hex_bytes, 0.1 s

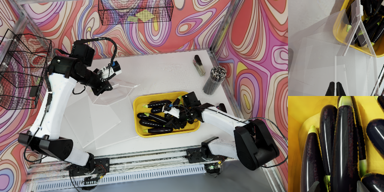R 111 814 308, -72 69 -1, 21 24 95, 49. L -169 576 380, 42 88 22, 51 -2 -86, 1. Camera 865, -2 86 50, 100 3 0

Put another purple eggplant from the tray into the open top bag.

808803801800800800739800800800800800800FFF
